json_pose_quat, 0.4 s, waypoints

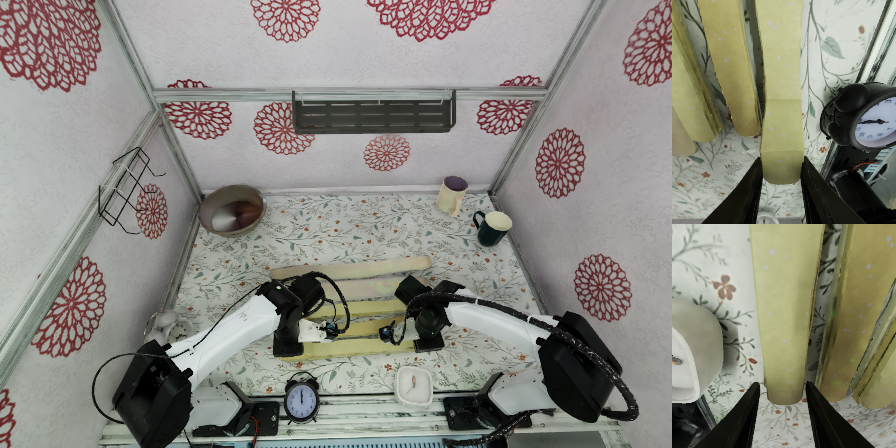R 168 -163 39, 0 0 -100, 100 9 0, 48. L 148 175 83, -2 2 -100, -100 -5 2, 35. Camera -119 70 892, 63 -2 -77, -3 -100 0
{"right": {"position": [0.168, -0.163, 0.039], "rotation": [0.000, 0.674, 0.738, -0.001], "gripper": 0.048}, "left": {"position": [0.148, 0.175, 0.083], "rotation": [0.000, -0.724, 0.690, 0.011], "gripper": 0.035}}

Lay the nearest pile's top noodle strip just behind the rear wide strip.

{"right": {"rotation": [0.001, 0.675, 0.738, -0.004], "gripper": 0.027}, "left": {"position": [0.149, 0.175, 0.084], "rotation": [0.001, -0.723, 0.691, 0.011], "gripper": 0.024}}
